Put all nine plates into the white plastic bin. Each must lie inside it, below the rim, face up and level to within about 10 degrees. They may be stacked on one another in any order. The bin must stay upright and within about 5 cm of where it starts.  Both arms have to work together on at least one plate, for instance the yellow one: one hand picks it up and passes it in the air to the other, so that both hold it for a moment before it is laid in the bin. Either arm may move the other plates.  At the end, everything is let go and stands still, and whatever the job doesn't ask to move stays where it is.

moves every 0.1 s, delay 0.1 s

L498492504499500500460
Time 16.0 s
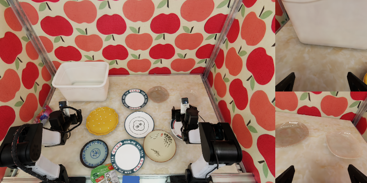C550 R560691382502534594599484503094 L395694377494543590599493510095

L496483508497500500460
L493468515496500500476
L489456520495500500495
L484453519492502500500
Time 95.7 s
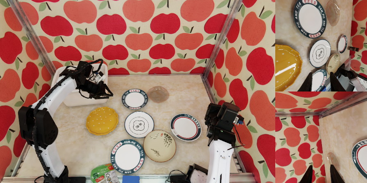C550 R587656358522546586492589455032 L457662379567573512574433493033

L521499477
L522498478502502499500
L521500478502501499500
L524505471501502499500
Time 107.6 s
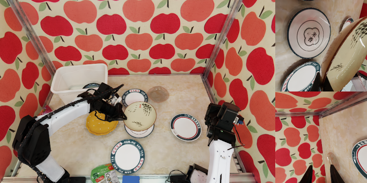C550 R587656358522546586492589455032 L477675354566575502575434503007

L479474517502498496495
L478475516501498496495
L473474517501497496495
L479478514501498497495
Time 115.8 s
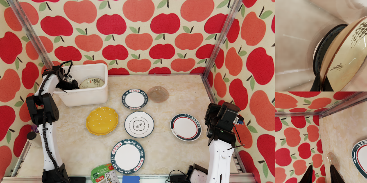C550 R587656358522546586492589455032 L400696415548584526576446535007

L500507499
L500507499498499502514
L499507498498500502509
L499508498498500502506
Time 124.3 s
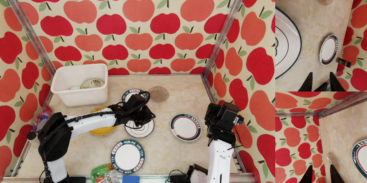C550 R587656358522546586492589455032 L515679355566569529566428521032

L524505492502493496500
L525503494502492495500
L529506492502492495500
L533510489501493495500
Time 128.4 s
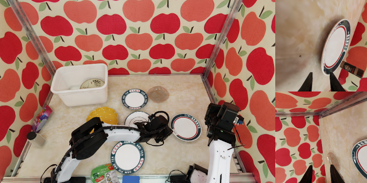C550 R587656358522546586492589455032 L540702345567568531560426530032

L521513509
L519511508
L517508507500500500491
L517506507500500500491
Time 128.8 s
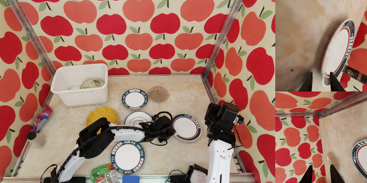C550 R587656358522546586492589455032 L545706348567567531560426530030

L515508506500500500488
L512511505499500501493
L509513504499500502491
L508511503499500501495
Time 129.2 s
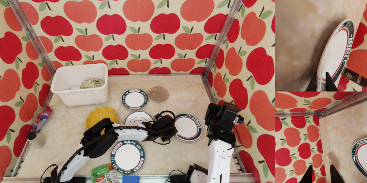C550 R587656358522546586492589455032 L549707349568566531559425530016

L505510502500500501494
L503510501
L503509501
L503509501
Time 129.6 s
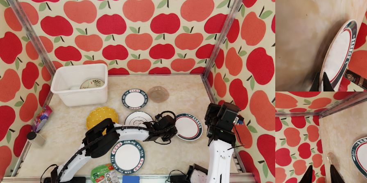C550 R587656358522546586492589455032 L549708350567567531560426530008

L503509501500500501492
L503508501500500501492
L499502500499500501494
L493502497498500504500
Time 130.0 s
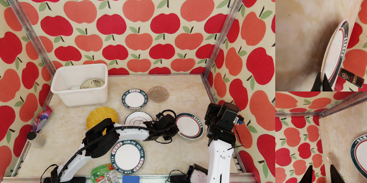C550 R587656358522546586492589455032 L552705351571563533556422528005

L493489497500500501500
L494475497501500499500
L494462498502500497496
L497449499503500494496
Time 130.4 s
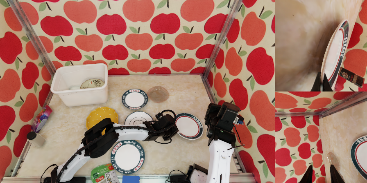C550 R587656358522546586492589455032 L550704350570564532557423529005

L501451501504500492496
L505454503504500491496
L508459504504500491496
L508463504504500491496
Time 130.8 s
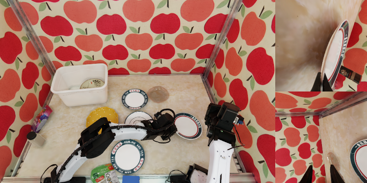C550 R587656358522546586492589455032 L548701349569565532558424529005

L508463504504500491496
L509462504504500491496
L508465504504500491496
L508471504504500493496
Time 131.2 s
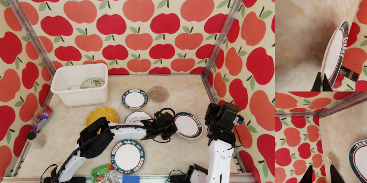C550 R587656358522546586492589455032 L548698349570564532557423529005

L506482503503500495496
L504494502
L502500501
hold
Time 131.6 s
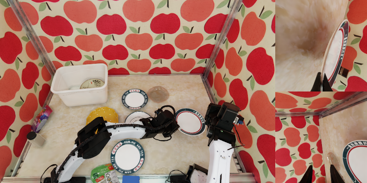C550 R587656358522546586492589455032 L550692350573559534553419527005

hold
hold
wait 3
L501502500
L500503500
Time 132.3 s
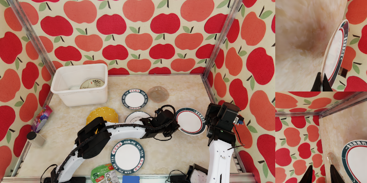C550 R587656358522546586492589455032 L550691350574558535552419526005

L500504499
L500505499
L500505499
L499505499
L499505500
L499505500
L491499504
L482494508
L470489513
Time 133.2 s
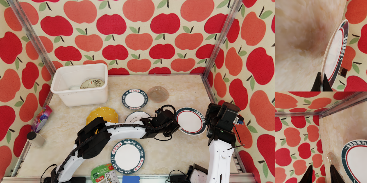C550 R587656358522546586492589455032 L550691350574558534552419526005

L460482515500500501496
L464473516
L465466515502501497496
L464469512501502497496
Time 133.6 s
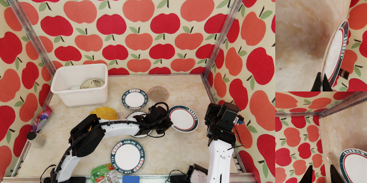C550 R587656358522546586492589455032 L540690355571560537554420527005

L459474511
L470481506
L469481508
L466481507499503500496
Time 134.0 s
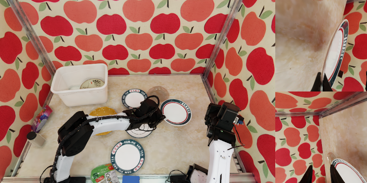C550 R587656358522546586492589455032 L530683361571558538552419526005

L459480508499503501496
L467482504499503500496
L465482506
L463484504498503501496
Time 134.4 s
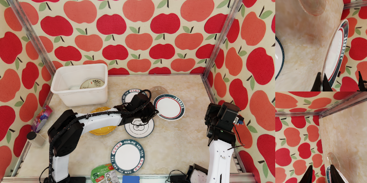C550 R587656358522546586492589455032 L520678366571558540552418525005

L458485505497503502496
L466487502497503501496
L465486503498503501496
L464488502497504501496
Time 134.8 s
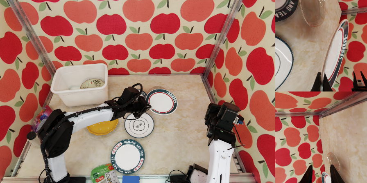C550 R587656358522546586492589455032 L510673371571558541552419525005

L458488502497504501496
L466490499497503501496
L465489500497503501496
L465488500497504500496
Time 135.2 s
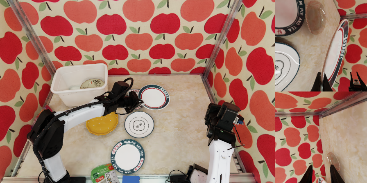C550 R587656358522546586492589455032 L499669376570558542553419525005

L461487501497504500496
L468487499497504499496
L467486499498503499496
L467486499497504499496
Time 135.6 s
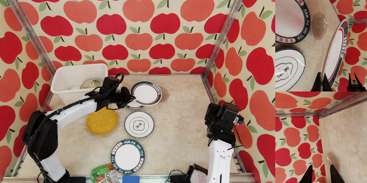C550 R587656358522546586492589455032 L488666380569559543553419526005

L463484501497504499496
L471484499498504498496
L470480501499503497496
L469478500500504496496
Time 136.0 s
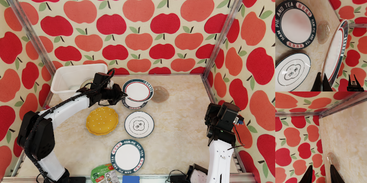C550 R587656358522546586492589455032 L477665384567561543554421528005

L465476502500504496496
L472477500500504496496
L472478500500503496496
L471480499499504496496
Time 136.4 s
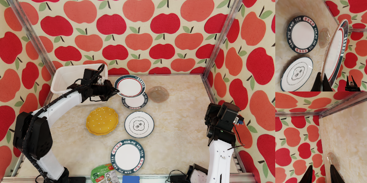C550 R587656358522546586492589455032 L465661389566560545553420528005

L466480500499504496496
L473481498499504496496
L472485500499503496496
L472489499498504496496
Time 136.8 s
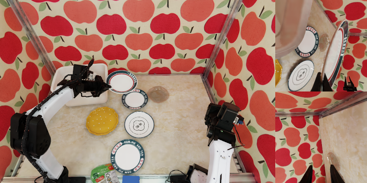C550 R587656358522546586492589455032 L454657393566559547552419528005

L468489501497504495496
L476493500496503495496
L474498502495503496496
L474501501494504496496
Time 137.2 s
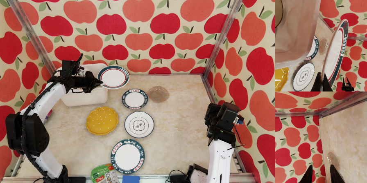C550 R587656358522546586492589455032 L443653397565557551551418527005

L469500503495504495496
L475500500495503495496
L474500499495503495496
L475500500495503495496
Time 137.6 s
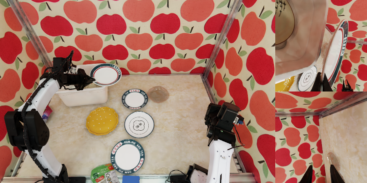C550 R587656358522546586492589455032 L431652401563557552550418529005

L471500504495504495496
L479501500494503494496
L476504500493503495496
L476505499492503495496
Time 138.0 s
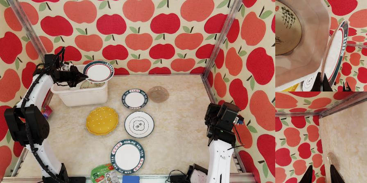C550 R587656358522546586492589455032 L421651406562558553551419529005

L477504500493504495496
L474506501492503496496
L471509500491502497496
L476511500490503498496
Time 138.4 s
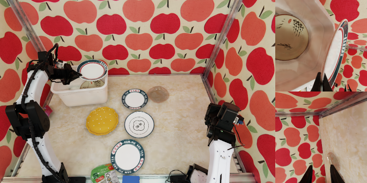C550 R587656358522546586492589455032 L410651411559560553553421531005

L479513497489503499496
L487514492488503498496
L492514489488502498496
L497518487489504498496
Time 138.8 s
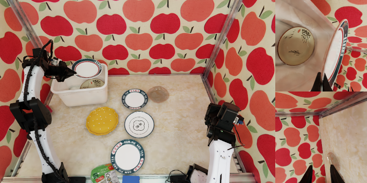C550 R587656358522546586492589455032 L402652415557564552556424533005

L499521488492506499496
L500530490493509501496
L500537492494511502496
L500544494495512503496
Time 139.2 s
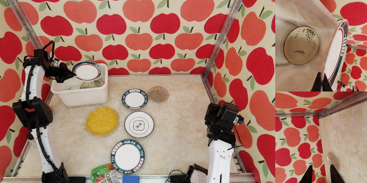C550 R587656358522546586492589455032 L401657415556568547561427531005

L500549494494512503496
L502539492494510501496
L503539492493508500496
L504536491492506498496
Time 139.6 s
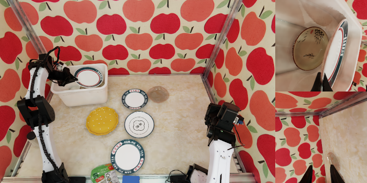C550 R587656358522546586492589455032 L399669417555572542570433525005

L505533491492505497496
L505533490491504496496
L505532490491502496496
L506529489490502495496
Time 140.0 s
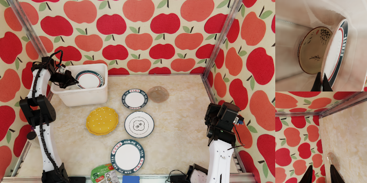C550 R587656358522546586492589455032 L398676418554575539573435523005

L506525489491501495496
L507519489492501494496
L507516489492501494496
L508516488491501494496
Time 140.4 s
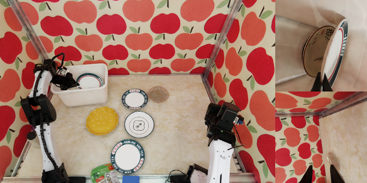C550 R587656358522546586492589455032 L398680418554576537573436524005

L508518488491501494496
L508520488490500494496
L508516488491500494496
L509514487491500493496
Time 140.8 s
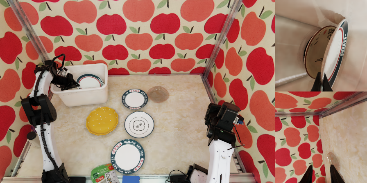C550 R587656358522546586492589455032 L398682418553576536574437525005

L508514487491500493496
L508513487491500493496
L509513487491500493496
L508513487491500493496
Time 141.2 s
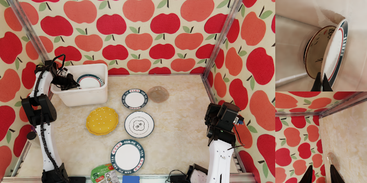C550 R587656358522546586492589455032 L398683418553576536574437525005

L508512488492500493496
L508507490494500494496
L506501493496500495496
L504496497499500497496
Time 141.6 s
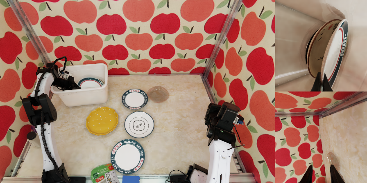C550 R587656358522546586492589455032 L399687416556577531571436529005

L503495499
L502495500
L501496500
L500497501
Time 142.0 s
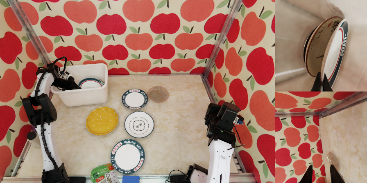C550 R587656358522546586492589455032 L400687415558576530570435530005

L499497501
L499497501
L499497501
L499497501
L499497501
L499497501
L499497501
L499497501
L499497501
L499498501
L499498501
L499498501
L500501500499500500496
L499505500
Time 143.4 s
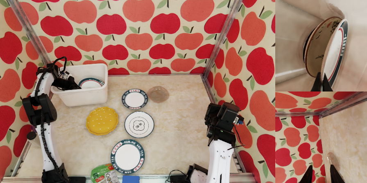C550 R587656358522546586492589455032 L400687415558575531570435529005

L499505500
L500505500
L500505500499500500514
L500505500499500500509
L500505500498500500506
L500505499
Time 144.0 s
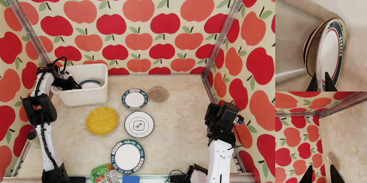C550 R587656358522546586492589455032 L400687416558575531570434529015

L500505499
L500507499
L500508499
L499511499498500503500
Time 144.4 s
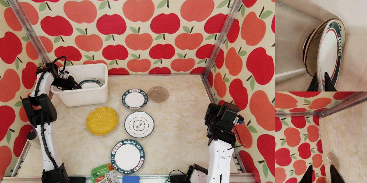C550 R587656358522546586492589455032 L400686416558575531570434529014

L498515499498500505500
L497519499498500508505
L496520499499500509505
L496519500499500511506
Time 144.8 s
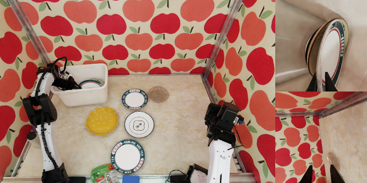C550 R587656358522546586492589455032 L399688415556578530572437530017

L495515501500500511500
L495510502501501512500
L494510501501501512500
L494511500500501512505
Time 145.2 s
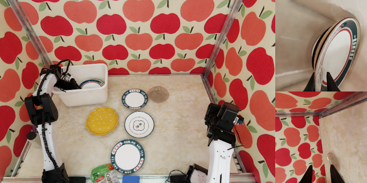C550 R587656358522546586492589455032 L399693416549582528576443531021

L494511499500501512505
L494507499500501509500
L492505498500500507500
L488495497501500506500
